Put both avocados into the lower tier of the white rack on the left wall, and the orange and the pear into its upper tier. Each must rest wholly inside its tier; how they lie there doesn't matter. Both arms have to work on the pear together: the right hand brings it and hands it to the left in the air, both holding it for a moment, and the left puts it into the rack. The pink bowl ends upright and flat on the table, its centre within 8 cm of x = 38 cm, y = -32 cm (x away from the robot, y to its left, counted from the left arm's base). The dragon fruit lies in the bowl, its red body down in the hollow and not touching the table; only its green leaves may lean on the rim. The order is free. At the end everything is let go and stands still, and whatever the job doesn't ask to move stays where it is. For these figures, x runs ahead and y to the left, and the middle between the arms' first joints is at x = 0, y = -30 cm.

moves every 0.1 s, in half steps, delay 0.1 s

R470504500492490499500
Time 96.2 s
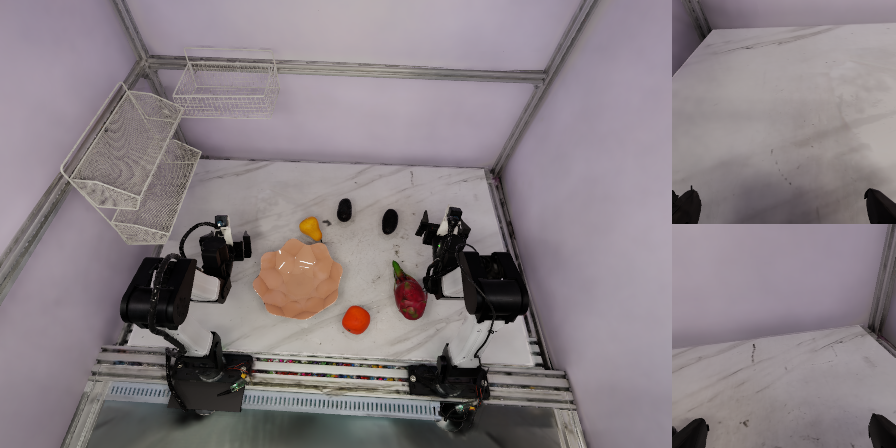C556 R581714402516510598598505483094 L420729394490540591599509507093

R438508502484480495500
R390510502469462492500
R350504505463448491500
R330506508457438489500
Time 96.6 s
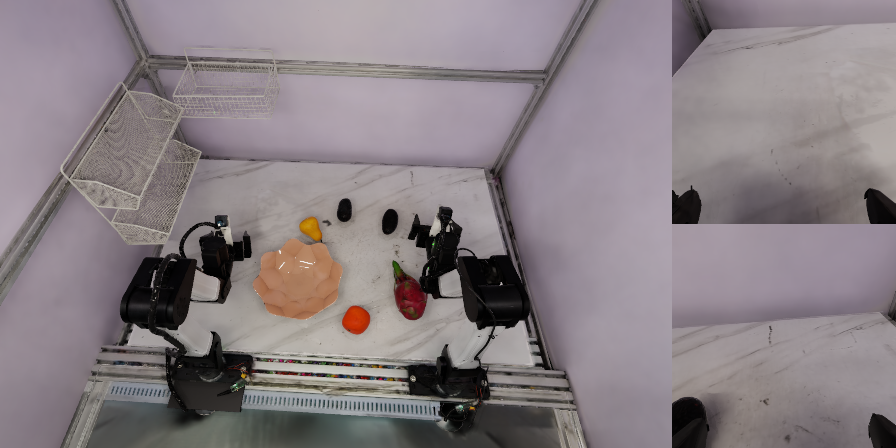C556 R571716401506520598600502493094 L420729394490540591599509507093

R324520505451434488500
R325538497443434486500
R325544487441432486500
R322546485441432486500
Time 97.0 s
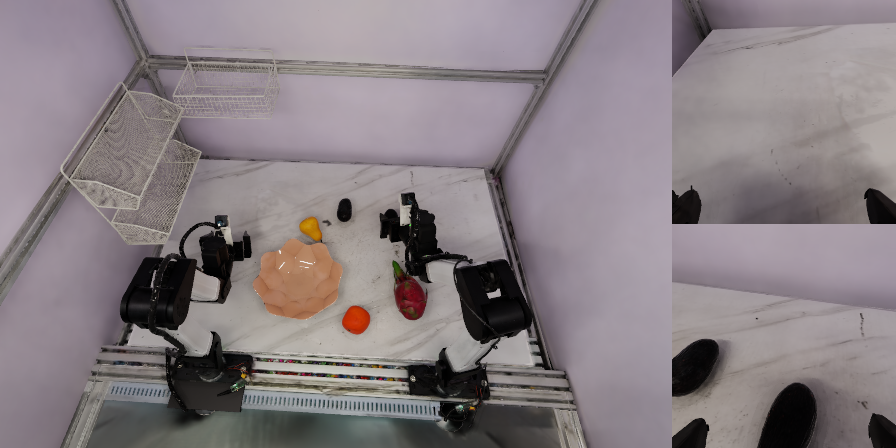C556 R543715405476538589597500526094 L420729394490540591599509507093

R324556481441432486500
R328564474439432486500
R331558468439432486500
R349546467445438490500
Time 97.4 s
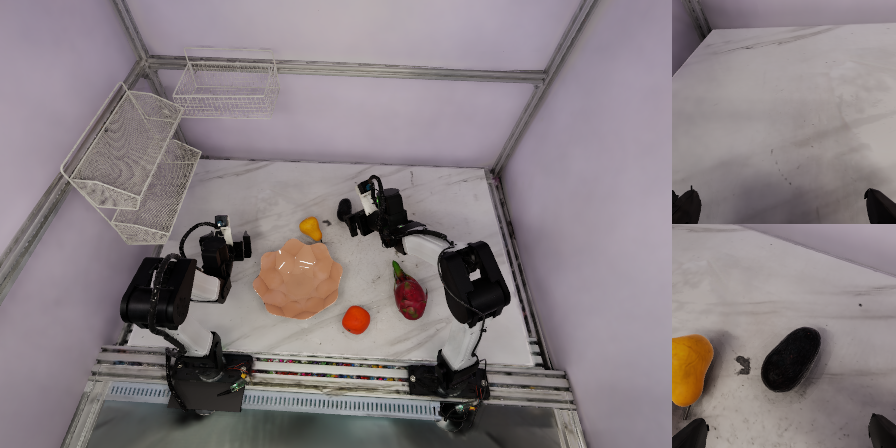C556 R514719407452559565583505556094 L420729394490540591599509507093

R367540463451444491500
R403536459457456493500
R429532461465464492500
R461526465473476494500
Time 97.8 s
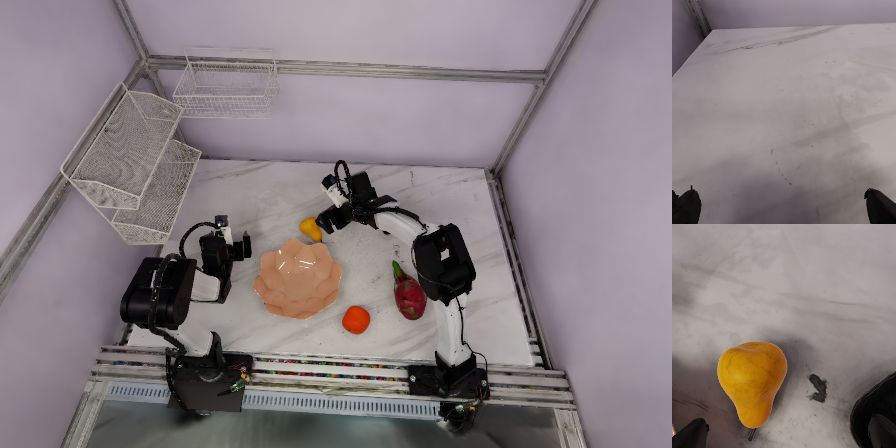C556 R493722407441571539566515573094 L420729394490540591599509507093

R482518471482484497500
R492512476488490499500
R493506484494492500500
R491504489496494500500
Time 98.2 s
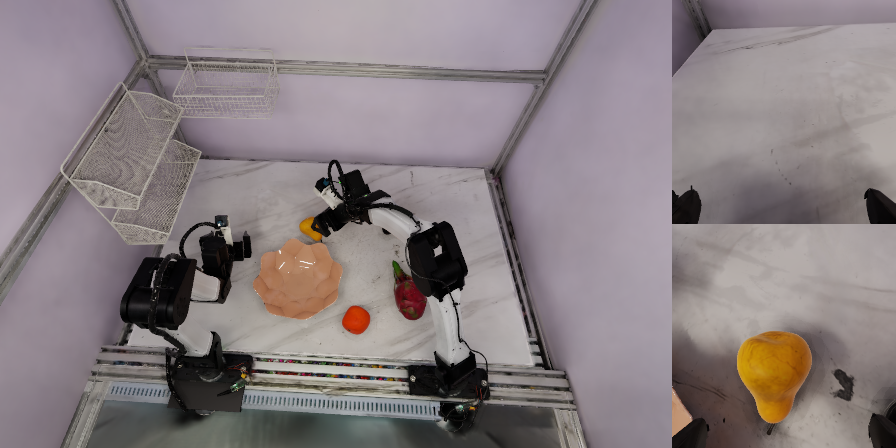C556 R491725404441575529562520576094 L420729394490540591599509507093

R491502491496494500500
R492502495
R492500497
R494500496
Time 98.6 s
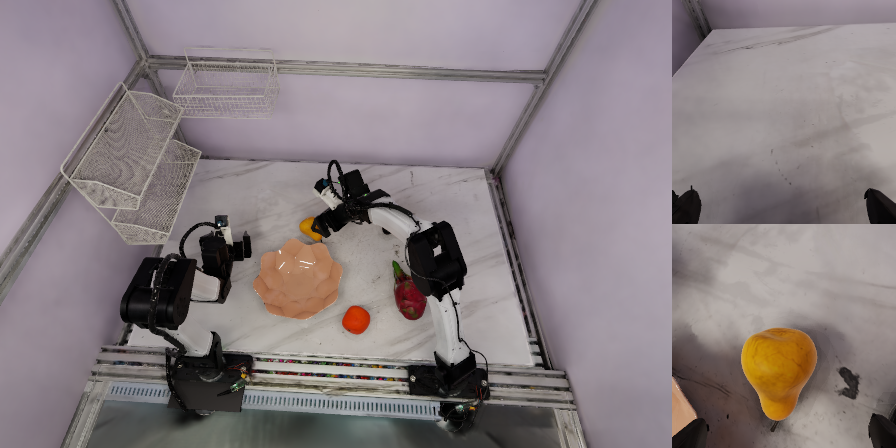C556 R490725403440575527561521576094 L420729394490540591599509507093

R496500498
hold
hold
hold
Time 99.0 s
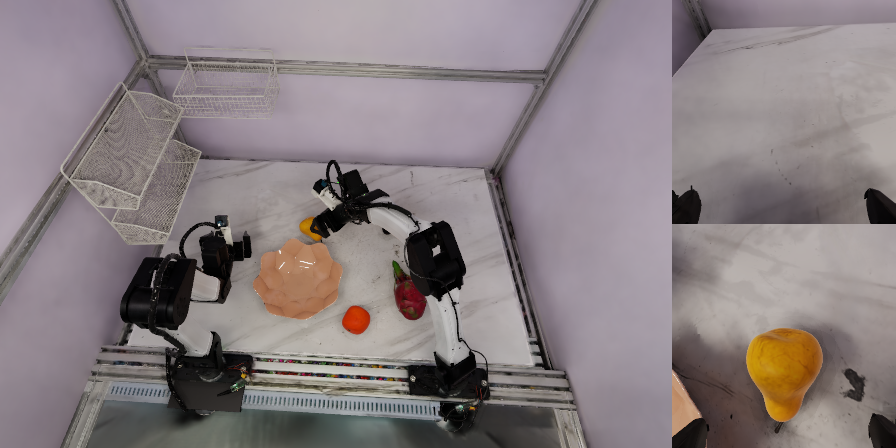C556 R489725403440576526560521577094 L420729394490540591599509507093

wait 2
R484518507502496500500
R469536512500492500500
R457550515500490500500
R453554513500490502500
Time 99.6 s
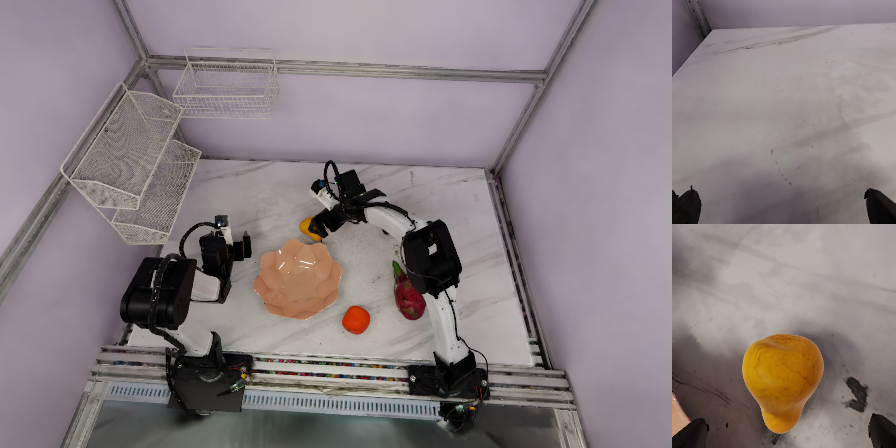C556 R487728404440576525559521578094 L420729394490540591599509507092

R457544513502494502500
R459534519504496504500
R461524521506500504500
R463522521506500504500
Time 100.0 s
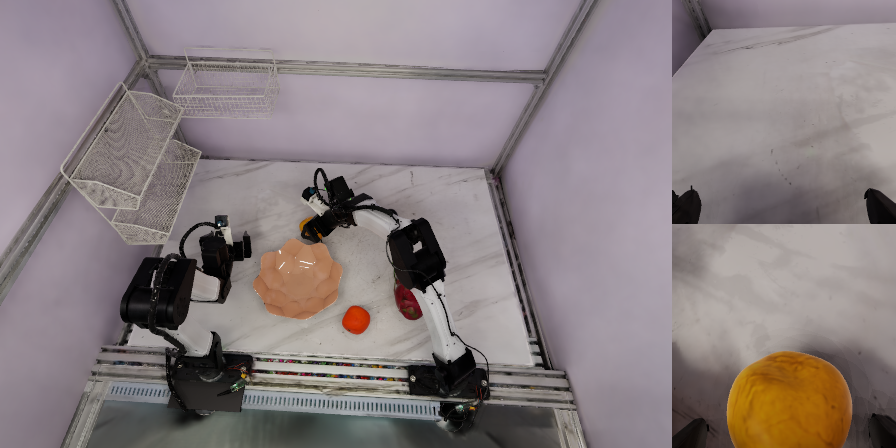C556 R480738405439577521556522580094 L420729394490540591599509507092

R477512514504502504500
R489504513
R497496510504504502495
R499494510504506502495
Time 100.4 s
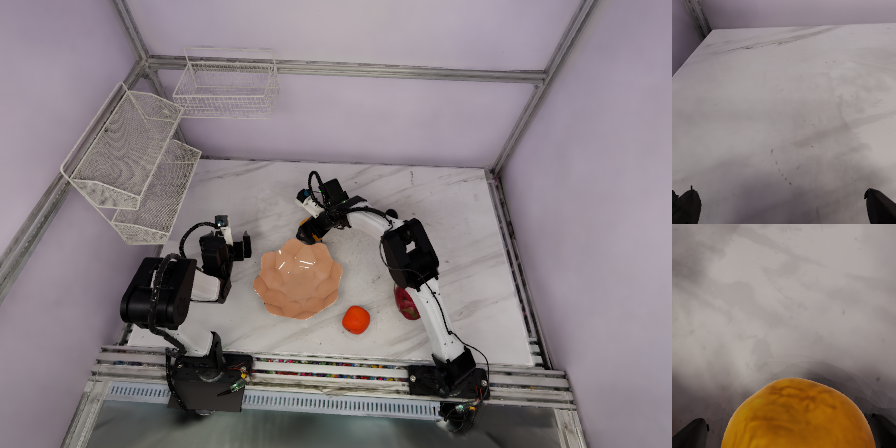C556 R477740406438576521554522581093 L420729394490540591599509507092

R499496510502506502490
R501496510502504502490
R503498508502504500490
R502498506502504500490
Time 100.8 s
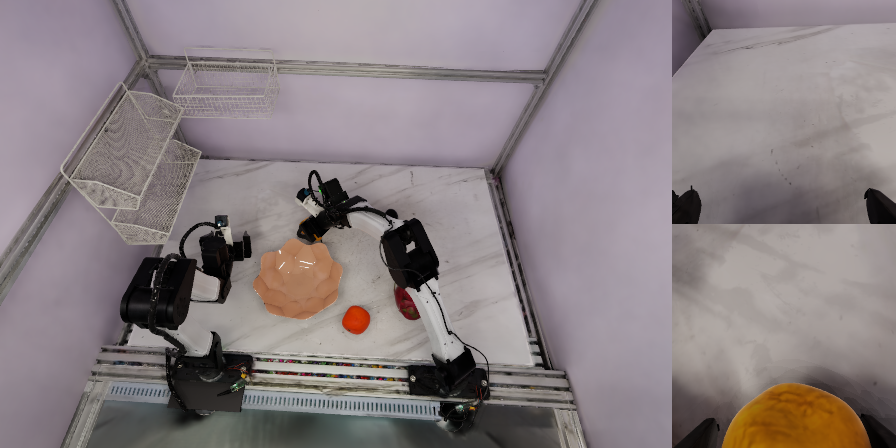C556 R476740407438575522554522581080 L420729394490540591599509507092

R502500504502502500490
R502500502500502500490
R504502500500500498490
R504502500500500498490
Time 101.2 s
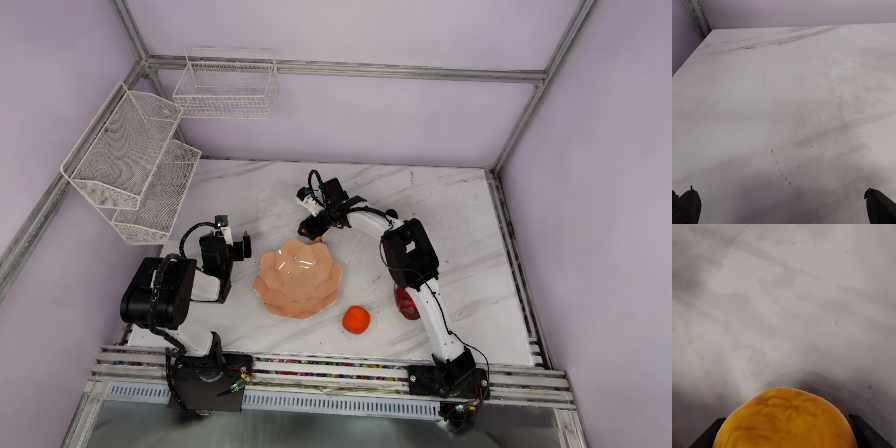C556 R476740408438575523555521581068 L420729394490540591599509507092

R504502498500500498490
R504502498500500498490
R504502498500500498495
R504502498500500498495
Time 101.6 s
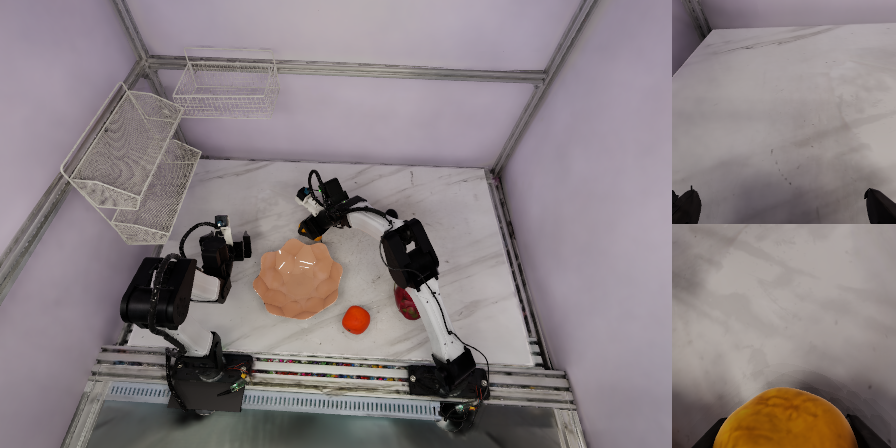C556 R476740408438575523555521581066 L420729394490540591599509507092

R504502498500500498495
R504502498500500498505
R504502498
R502502498
R502502498
hold
R502502498
hold
R502502496
R502502498
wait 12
R502470498 L509480513498504498500
R502442498 L516458525498506498500
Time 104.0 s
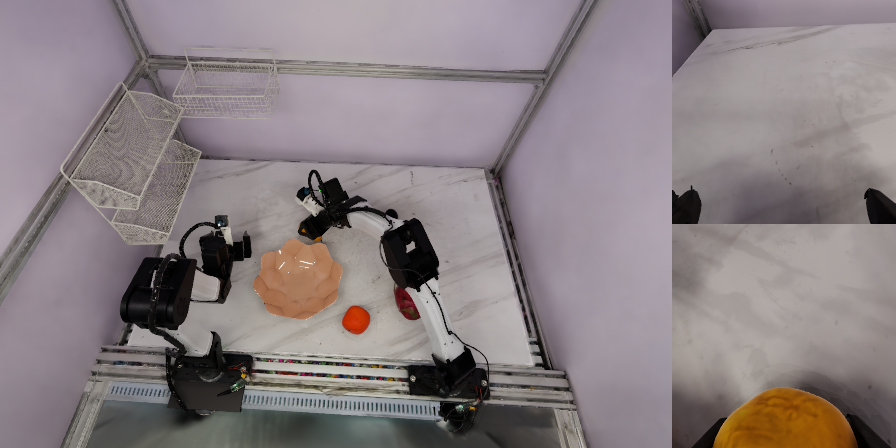C556 R476740407438575523555521581066 L420729394490541591599509507092

R504394496508494505500 L533416546498512496500
R500348502525484514500 L550384557498520494500
R496316504552470526500 L574378547489528491500
R494308504571456537500 L586390530479534489500
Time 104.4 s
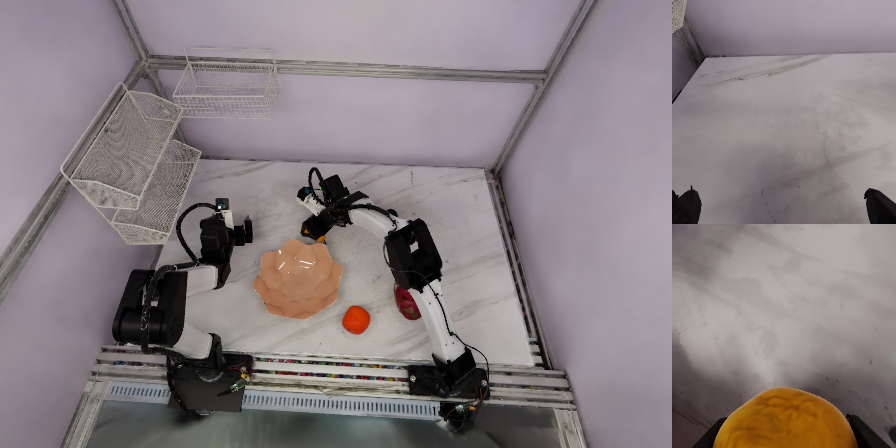C556 R479733404440577521553519582066 L424714403496537593600507502092

R496332500583448540500 L604410502469542486500
R494356504591444540500 L615420484465546486500
R490368505597444537500 L622420467463548485500
R486362503605444537500 L626416461463550485500
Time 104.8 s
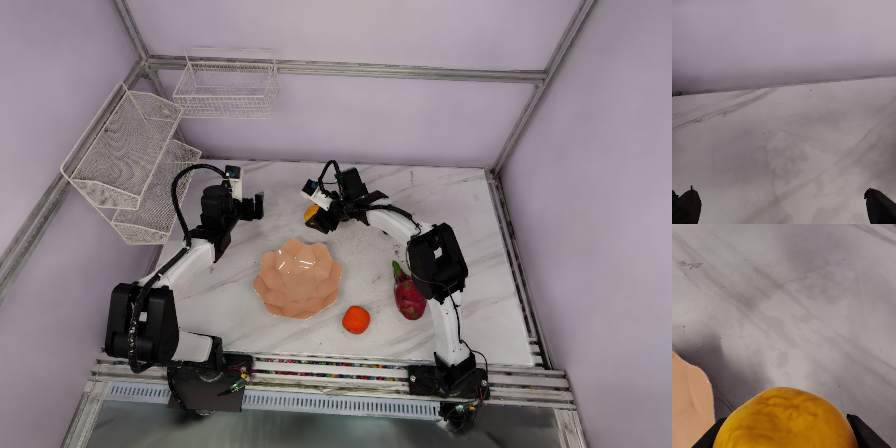C556 R482716402427562527533498594066 L440694408516543589598501481092

R486346501611446536500 L623410457465550483500
R488336499617446536500 L623412459463550483500
R492334495619450534500 L619432451459548485500
R497340490619452532500 L614448442457548487500
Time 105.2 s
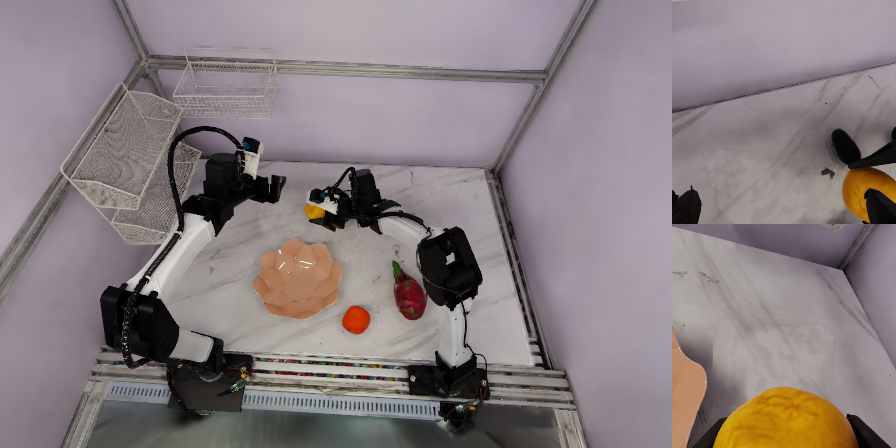C556 R483705401414542530513461591066 L460673405541549577590491458092

R499354486610458526500 L588480419459544489492
R501364484602462525500 L565500407463540489492
R499382484586470520500 L538524409469530490492
R501396482571476517500 L522520420477522492500
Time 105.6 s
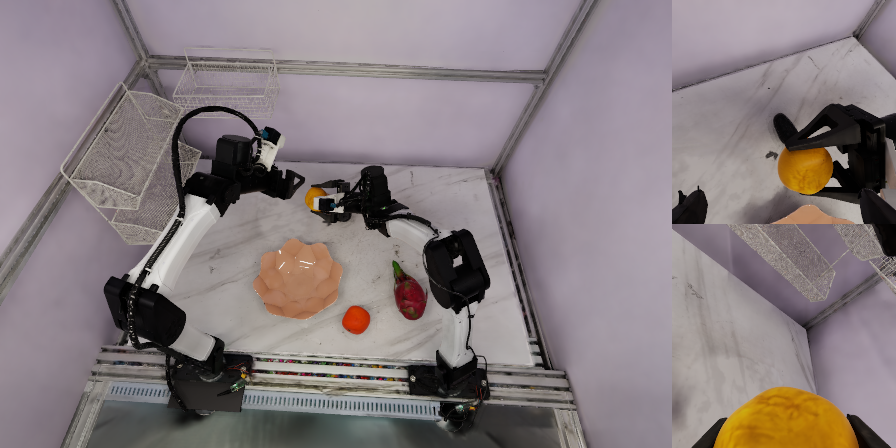C556 R484693400407522528503427568066 L473668397558557558579478442084

R499416484553482514500 L512506443487514493500
R501428486537486513500 L509494461496510494500
R501438490527490512500 L508490477498506494500
R501444492521492511500 L507492483500504496500
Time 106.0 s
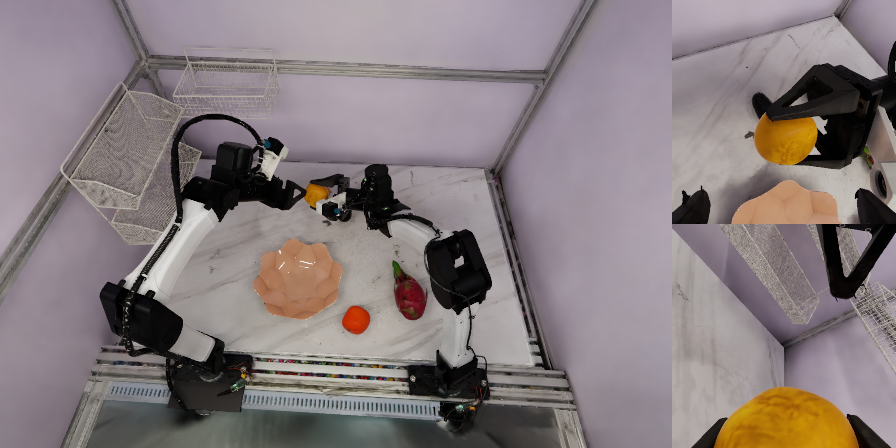C556 R483688399404515525501416554066 L474670390563560550575472440082

R501448492519494511500 L505492486
R502448494517494511500 L505492486
R502452494515494509500 L503490488
R502464496511496507500 L503492492
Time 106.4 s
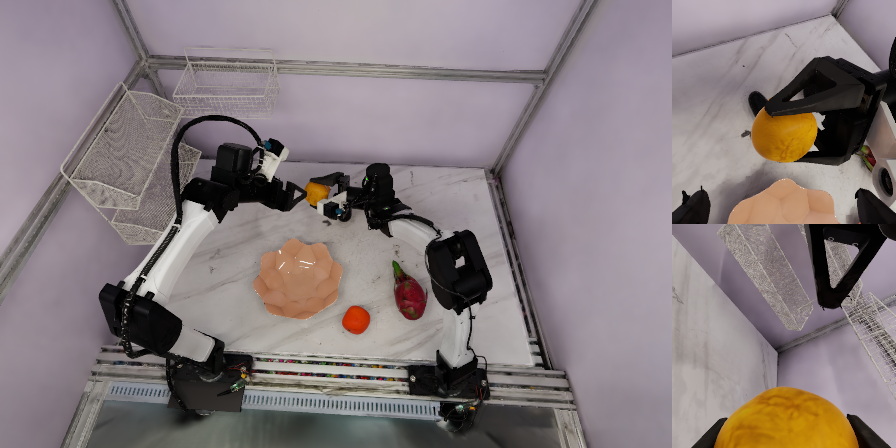C556 R484684398404511524502413550066 L475670389564559550574472439082

R500478498506498504500 L502498496
R498488502
R498496504
R498496504
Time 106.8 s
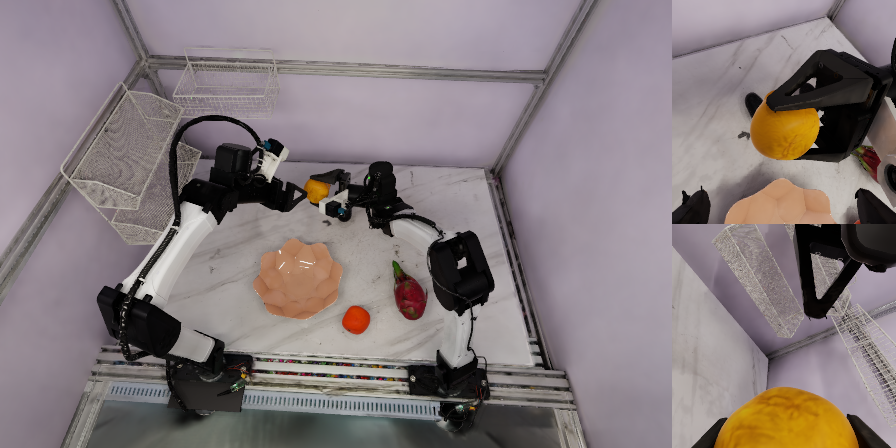C556 R484681398403508523503411546066 L475669388564558549573471438082

R500496504
R500496504
hold
hold
R500504502
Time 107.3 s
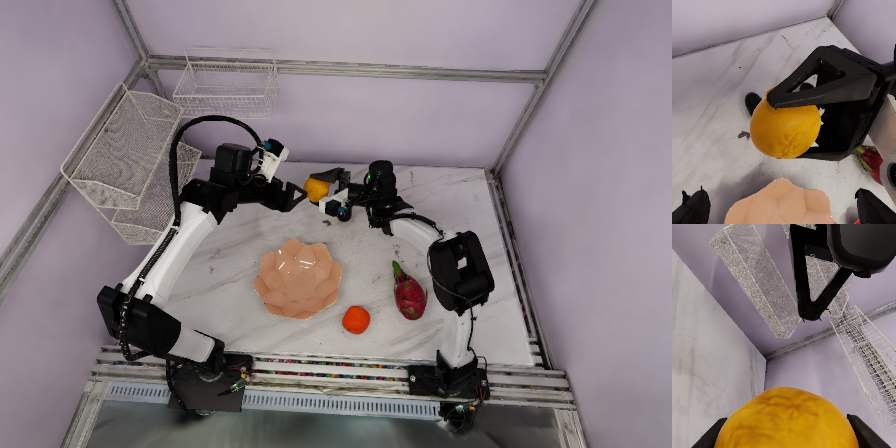C556 R484680398403508523504411545066 L475669388564558549573471438082

R500506502
R500506502
R500504502
R500504502
hold
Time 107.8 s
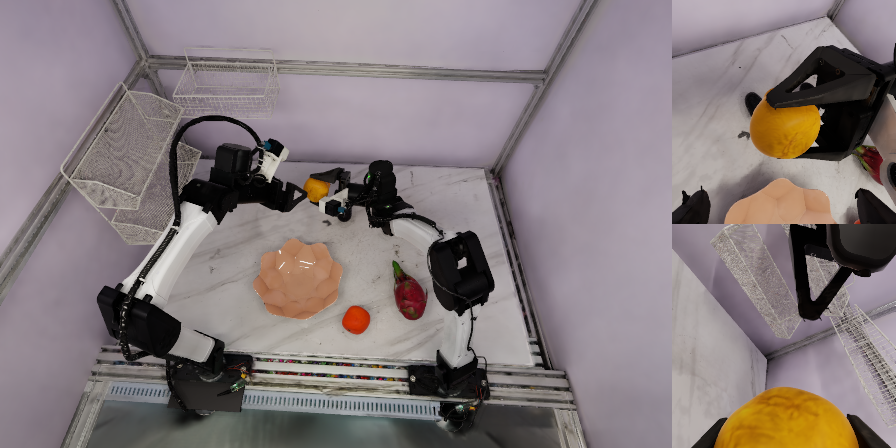C556 R484680398403508523503411546066 L475669388564558549573471438082

hold
L515512513
L532524524
L545534535
L547542547
L542538551
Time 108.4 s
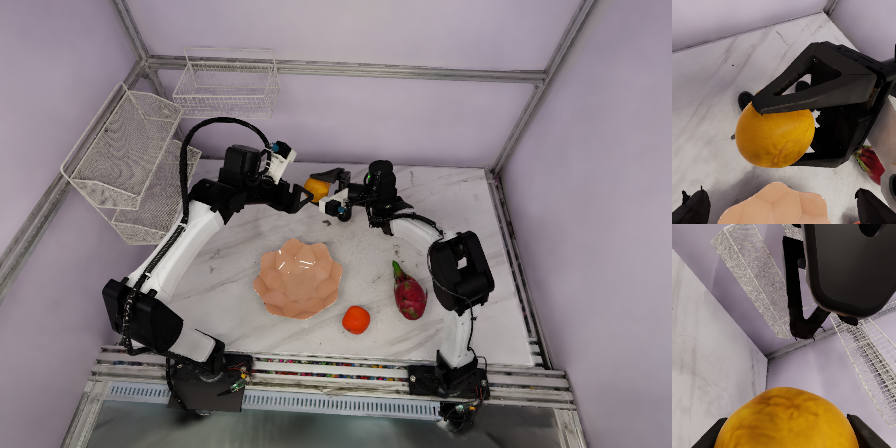C556 R484680398403508523503411546066 L480673389565560547572470438082

L538530549504496500500
L538524547506496500500
L538524547508496497500
L535520546508496497500
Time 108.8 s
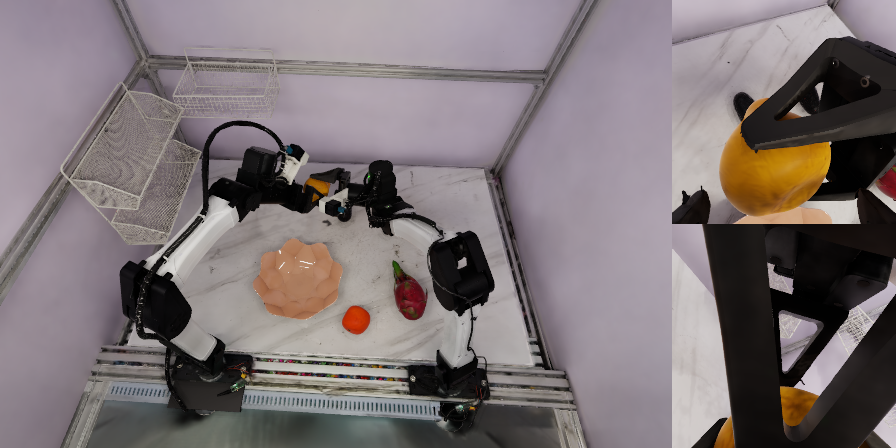C556 R484680398403508523503411546066 L486680394565561546572470438082

L531516544508496497500
L521510535506496500500
L512502527506496500500
L508494522508496499500
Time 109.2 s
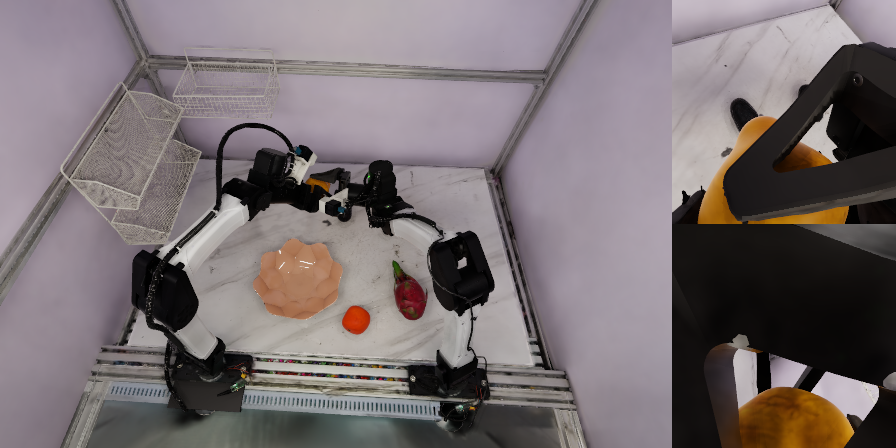C556 R484680398403508523503411546066 L490684397565561546573470438082

L505488520508496497500
L505490518508496497495
L505492516506498498495
L505494514504498500490
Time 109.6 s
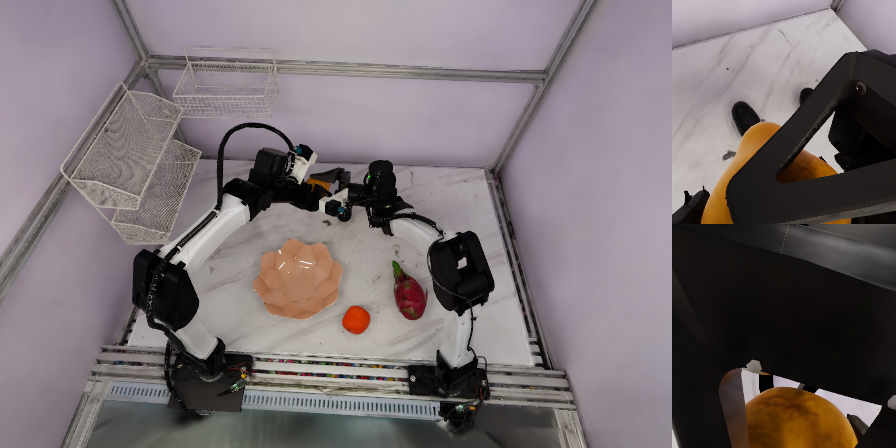C556 R484680398403508523503411546066 L490683398565560548573470438079

L503498510502498500490
L503498508502500500490
L500492504502500500490
L500490504502500500490
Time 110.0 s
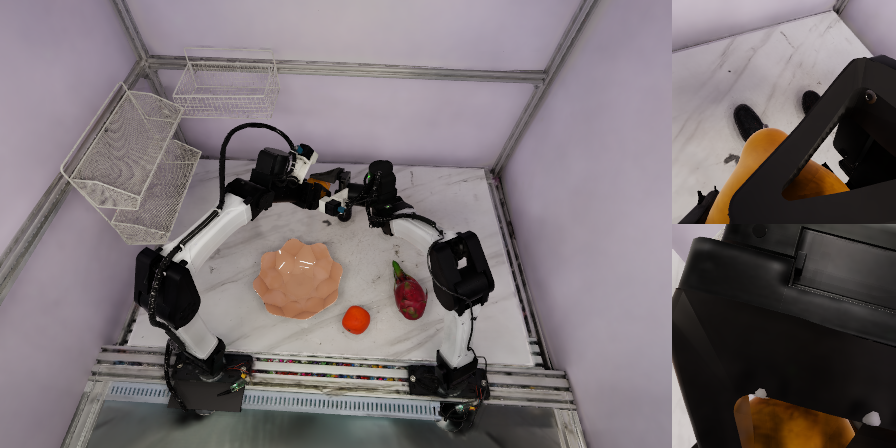C556 R484680398403508523503411546066 L491684399564560548573471439067

L500490502502500500490
L498492502502500500490
R498504498 L498492500502500498495
R498504498 L498494500502500498495
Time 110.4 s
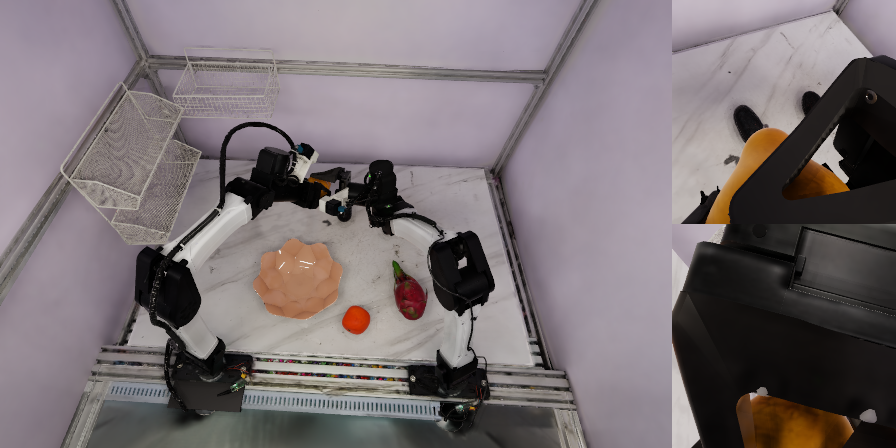C556 R484680398403508523504411546066 L491684399564560548573471439064

R498504498 L500494500502500498495
R498504498 L500494500502500500505
L500494500
L500494500
L500494500
L500494500
L498494500
L498494500
L500494500
L500496500
R500504500 L500496500
R500504500 L498496500
R500504500 L500496500
R500504500 L500496500
R500504500 L500496500
R500504500 L500496500
R500504500 L500496500
R500504500
R500504500
R500504500
R500504500
R500504500
R500504500
R500504500
R500504500
R502504500498500500519
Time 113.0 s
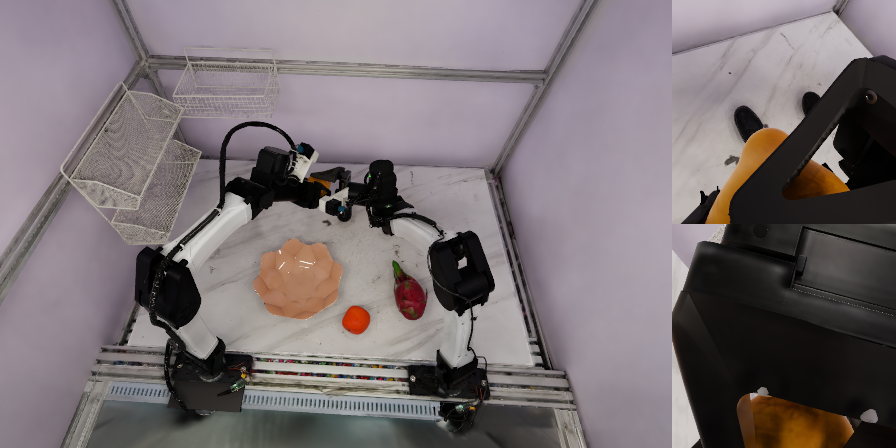C556 R484680398403508523504411546066 L491683400564560548573471439065

R502504500498500500519
R502504500500500500512
R502502498 L500510496
R527500492 L481494483
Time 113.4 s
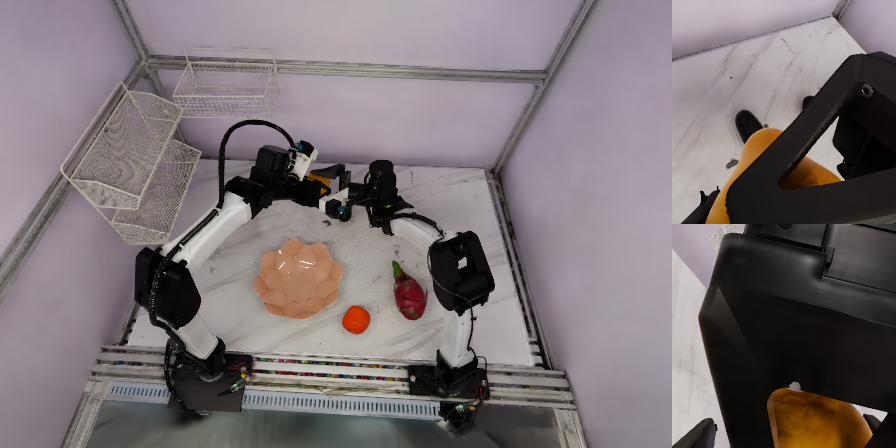C556 R484680398403508523504411546084 L491682400564559550574472438065

R551498486 L460480473498498500500
R596492473492508501500 L418458472498480500500
R636484466484518499500 L377438485502460502500
R647478457470534502500 L342438507502436504500
